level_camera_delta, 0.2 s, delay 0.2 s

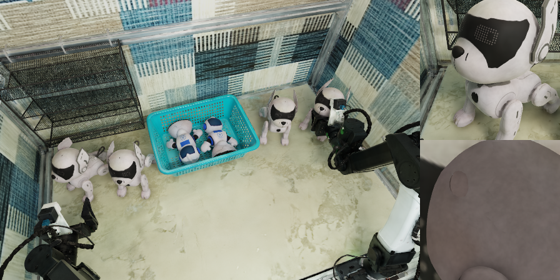R 422 719 624, -5 14 99, 100 -5 6, 69. L -390 705 260, -25 10 96, 97 -2 25, 91. Camera 823, 0 82 57, 100 -1 0

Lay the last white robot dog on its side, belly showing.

R499473500507500501460 L500500500500500500501
